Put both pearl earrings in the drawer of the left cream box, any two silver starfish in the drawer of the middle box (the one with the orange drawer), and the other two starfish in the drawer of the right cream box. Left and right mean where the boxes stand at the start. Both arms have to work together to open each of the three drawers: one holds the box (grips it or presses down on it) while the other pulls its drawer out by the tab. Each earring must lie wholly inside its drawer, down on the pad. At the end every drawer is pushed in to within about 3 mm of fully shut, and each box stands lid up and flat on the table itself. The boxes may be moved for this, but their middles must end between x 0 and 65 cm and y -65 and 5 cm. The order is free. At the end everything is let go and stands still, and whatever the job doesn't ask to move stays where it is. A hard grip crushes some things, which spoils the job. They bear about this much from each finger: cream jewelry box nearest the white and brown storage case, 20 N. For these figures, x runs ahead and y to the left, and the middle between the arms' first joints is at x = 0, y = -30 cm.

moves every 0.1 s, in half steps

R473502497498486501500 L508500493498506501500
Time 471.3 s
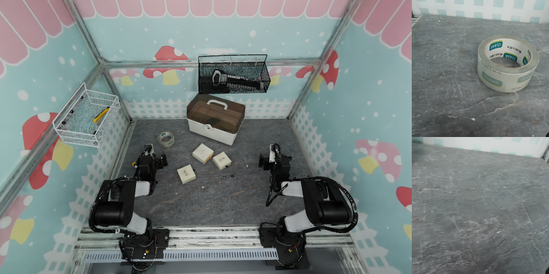C551 R595701382507536593599487497092 L434701381487536592599498515092

R449504495495470503500 L514500488498514501500
R426504491492458502495 L520500482496520500495
R411506488491448500495 L526496481498524501495
R403504486491444500494 L524492482498526501494
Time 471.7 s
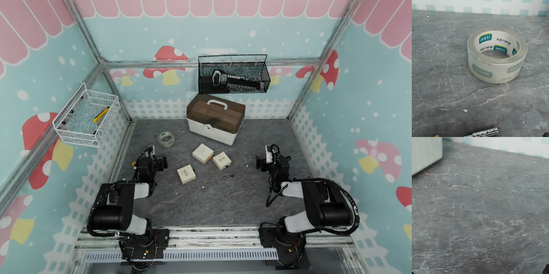C551 R586702381491539592598489515087 L436702379494538592600497508087

R403504486491442500494 L525496479498526501494
R402500489491442500494 L527498478497526502494
R400496490493440499494 L529498479497528502494
R399498488490440499494 L528498480497528502494
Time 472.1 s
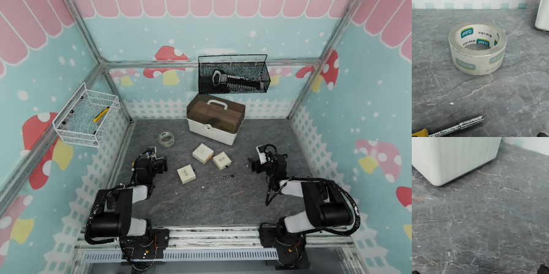C551 R573702380467542585591490540079 L440702376505540592600498496079

R400504485489440497494 L527498478497528502494
R401510483486440496494 L527498475497528502494
R403518479486440496494 L529500474498528504494
R404518476486440496494 L527500475498528504494
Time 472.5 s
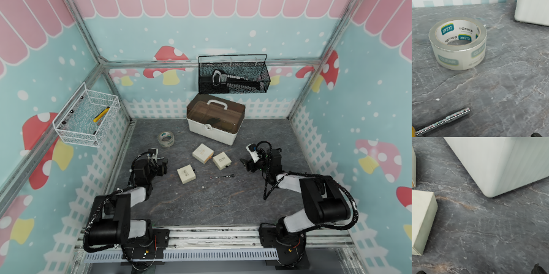C551 R559701379446545571577491564070 L443702373515542590599498484070

R405516474486440496495 L527500475497528502494
R406514473485440494494 L527500475497528502494
R408512472487440493495 L529498474497528502494
R409516469487442493494 L530500476497528502494
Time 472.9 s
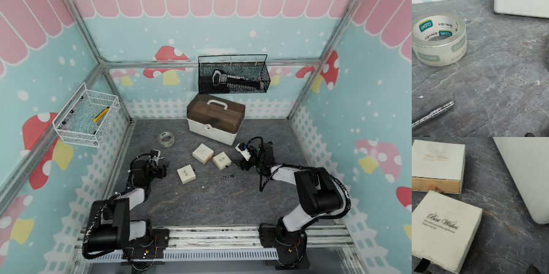C551 R545702378431549552556492582063 L447702370525544586596498473062

R410520463485442494495 L529500474498528504494
R412520462484440493494 L527498475498528504494
R413518464486440492495 L527496475499528503494
R415516463486440492494 L527494475499528503494
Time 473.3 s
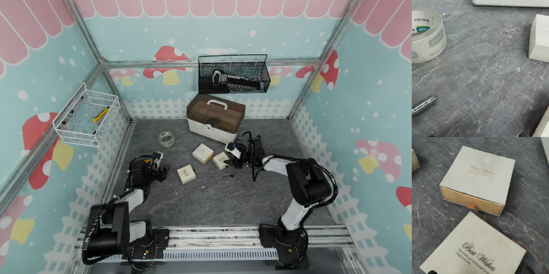C551 R531703377421554531532492595055 L451703366534547582592499462053

R416518458486440492495 L528494477499528503494
R419520454483440491494 L528492477499530503494
R422520452483440491495 L528488480501530502494
R424518451482440489494 L527484482501528502494
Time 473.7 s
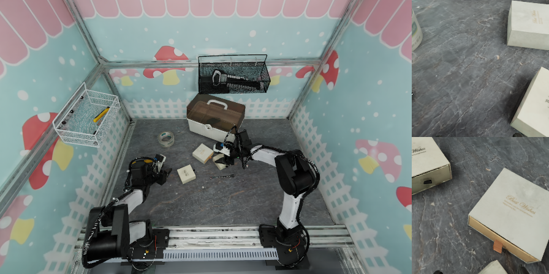C551 R517703377419558508504493600047 L454705362543550575587498451045

R428520449482442489500 L528480484504528502494
R435520447482444489494 L526480485504528502494
R446520445482450489495 L524482486503526501494
R461518447482456489500 L521482488503522501494
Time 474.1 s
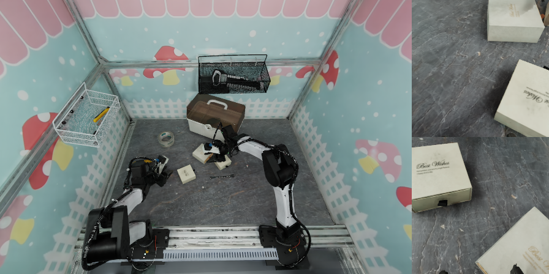C551 R505704375422562488479492597041 L457705359551551569581499442037

R479514450482470492500 L515482494504516500494
R485512453481474495500 L513482495504514500494
R487510457481478495500 L512480498506514499494
R482510464484478495500 L511478499506512499495
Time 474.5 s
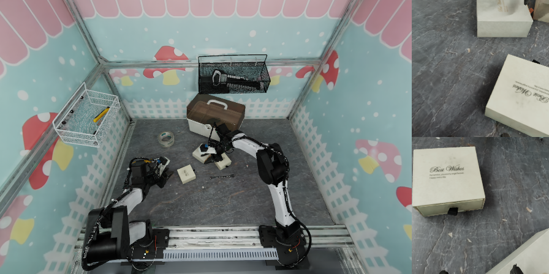C551 R501705374426564479468494595041 L459706357554552566578499438028

R481510462484480495500 L510476501506512499500
R483510461484480495500 L510476501506512499500
R486510462484482495500 L510476501506510499500
R486510464484482495500 L509478500506510499500
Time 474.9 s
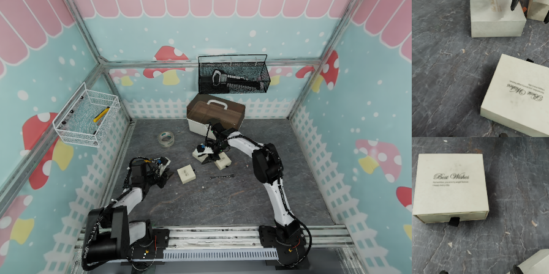C551 R498705373429565474461494592041 L460706357556553564576499435027

R492510465484486495500 L509478500506510499500
R496508468482488496500 L508478502506508499500
R500508468482492496500 L507478505507508496500
R502508471483494498500 L506476506507506496500
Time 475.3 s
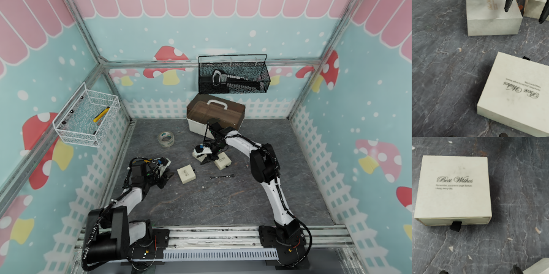C551 R497706372431566471457495590041 L460706356557553563575499434027

R502508471485496497500 L506476506508506498500
R502508471486496499500 L503480505506504499500
R502508471486496499500 L502488503
R501508474486496499500 L500496500
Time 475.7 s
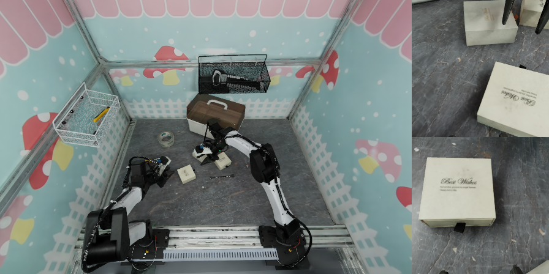C551 R496705371431565469457497590041 L461703357559550564573500432027

R502508478487496498500
R503508485490498499500
R502502495
R498494501
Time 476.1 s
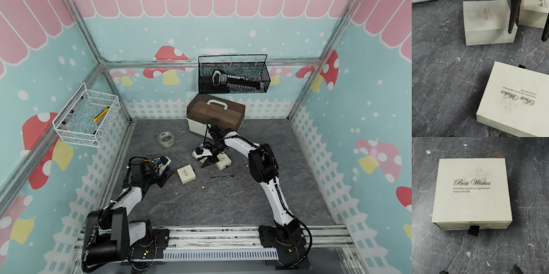C551 R497707368432564464455503589041 L461703357559550563573500432027

R499494503
R500494504
R500494504
R500494504
R500494504
R500494504
R500496504
R499496503
R499496503
R499496503
R483512491507498492500
R468530477511496482500
R460540470513496479500
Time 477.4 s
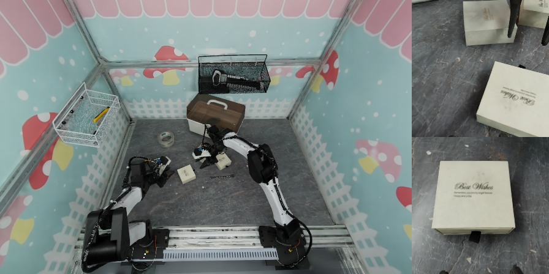C551 R494708366434566464454502589041 L461703357559550563573500432027

R459548473513498479500
R476546486509502483500
R490546499507506487500
R502546503503506489500
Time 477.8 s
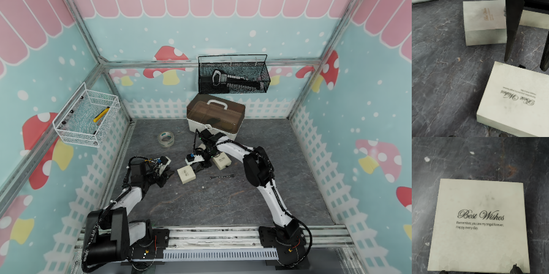C551 R488711362438570466451499587041 L461703357559550563573500432027

R504544502501506490500
R506538503500506491500
R505538502500504491500
R507536501499504489495
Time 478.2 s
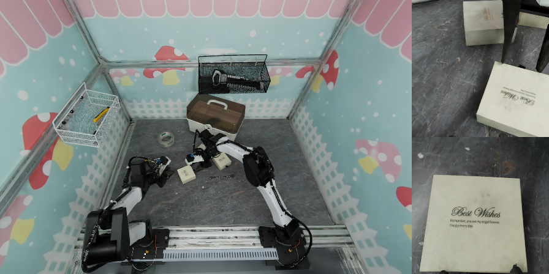C551 R488711363437571467452498588040 L461703357559550563573500432027

R509536500499504489495
R508534498497504490494
R508534498497504490494
R508532498498502492494
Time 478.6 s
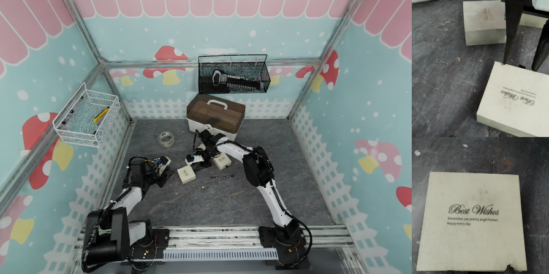C551 R488712363438571468453498588032 L461703357559550563573500432027

R507528496498502492494
R509528495498500492494
R509528492495500491494
R511526491495500491494
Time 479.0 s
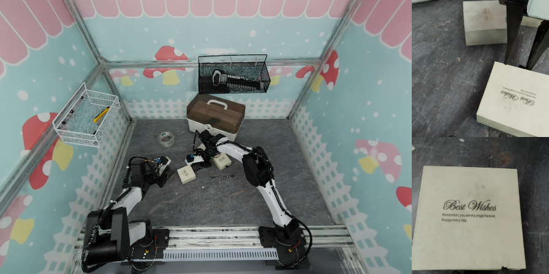C551 R488716363439573468453500589023 L461703357559550563573500432027

R507516492496500493494
R498482497501500502494
R499482498499500503494
R499480498499500503494
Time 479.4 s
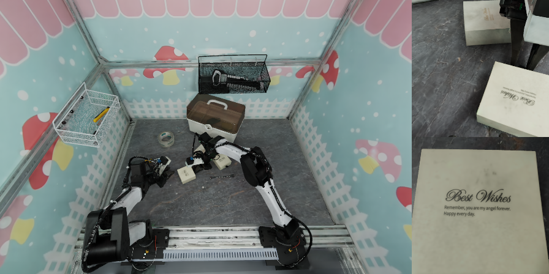C551 R489718362441574468453501588015 L461703357559550564573500432027

R500478500499500503494
R498478501500500504495
R498478501500500504495
R498478501
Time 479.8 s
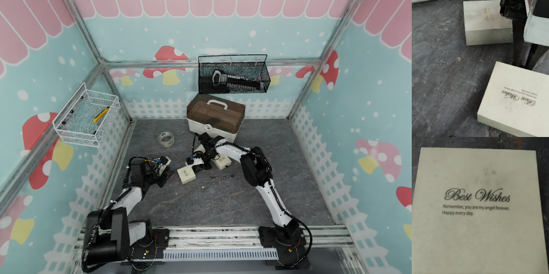C551 R489718362441574468453502588011 L461703357559550564573500432027

R498478501
R498470501500500504507
R497460499 L498500501
R489458501500516504500
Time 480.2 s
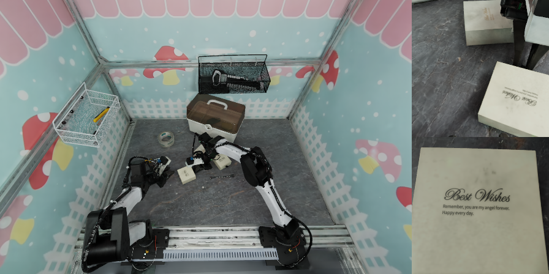C551 R489718362441574467454503589011 L461703357559550564574500432027

R482458505500532504500 L497498499
R473460513503546505500 L497498499
R460462523509552508500
R451462532514552508500
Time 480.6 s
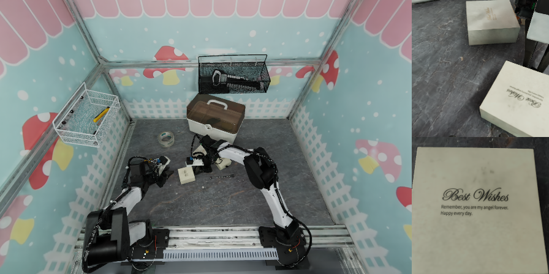C551 R490718360439575474470509595011 L460703357558550564574500433027

R450462538515550510500 L499498498
R452462541518544511500
R461470541516532512500
R466476538516522512500 L502496499
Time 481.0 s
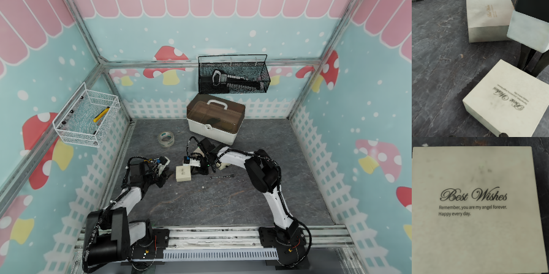C551 R486718360436576487491509599011 L460703357558551564574500433027

R474476535516514512500 L500494500
R477478529516510512500 L501494502
R480480525515506510500 L500494500
R482480522514504508500
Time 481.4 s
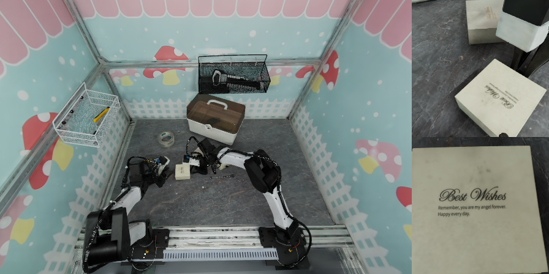C551 R485718362435575491495507600011 L460702357558550564574500432027

R483480519514502508500
R483480519514502508500
R483480519514502508500
R485480518513502507500
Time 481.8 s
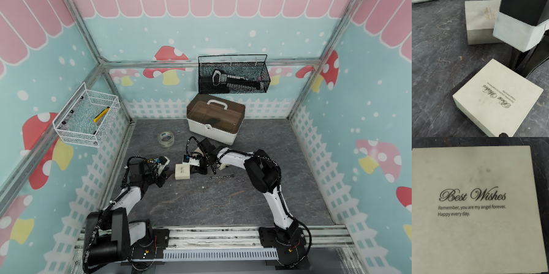C551 R485718362434575492495507600011 L460702357559550563573500432027

R485480518513502507500
R486478515511500507500
R486478512508500507500
R489480509507498508500
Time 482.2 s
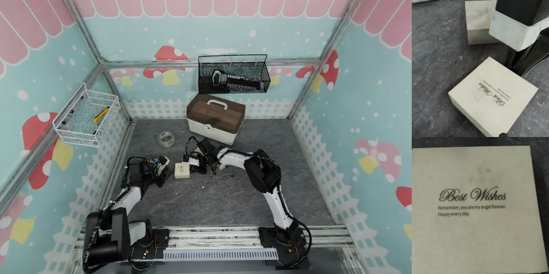C551 R484718364434575495496503600011 L460702357559550564573500432027

R491480505506498506500
R492482502503498505500
R496484500
R496486500
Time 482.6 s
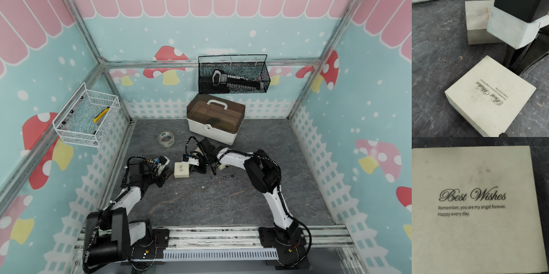C551 R484717364433574496496502600011 L460702357559550564573500432027

R497488499
R497490499
R497494499
R497496499
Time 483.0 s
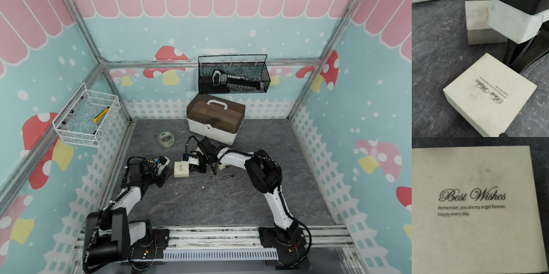C551 R483716365433574496496501600011 L460702357559550564573500432027

hold
hold
R497504499 L516512516500496500500
R499510498 L533524530500494500500
R500512500 L543542540500490500500
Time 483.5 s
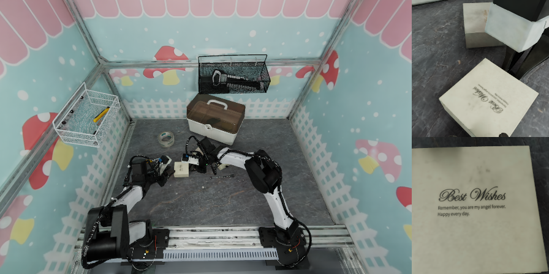C551 R483716364432573496496502600011 L462703358559550563573500432027

R500516500 L540556542498486501500
R500518500 L518554531501484502500
R502518499 L502544524504484500500
R502518499 L493532513505486502500
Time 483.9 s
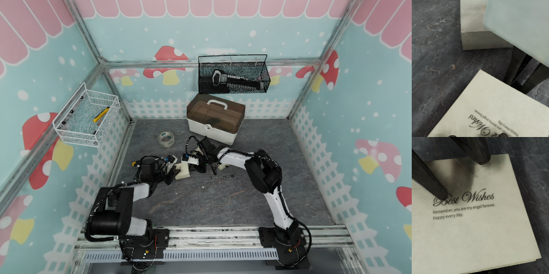C551 R483716365432573496495501600010 L467710364558549565574500433027

R501518497 L495534503501490502500
R501518497 L494534494495492503500
R501518497 L495534491493494504500
R501518497 L495534487490494503500
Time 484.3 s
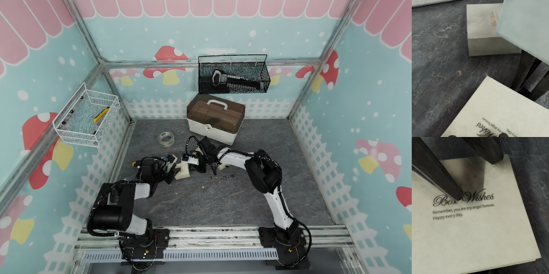C551 R483716365432573497495500600010 L467710365558546567575502434027

R501518497 L497536486490494503500
R527518499 L496536484489494504500
R554518502 L496536484489494504500
R574516502 L496534484489494504500
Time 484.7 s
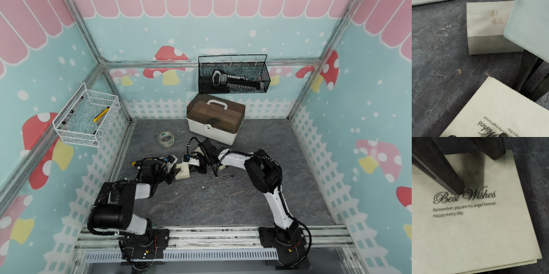C551 R483717365430572497494499600010 L467710365557546568576502434027

R587504504497502495500 L497528486490496503500
R578496504497502495500 L494524490490496503500
R562496500496500493500 L494524490489496501500
R545498495496500493500 L494524490489496501500
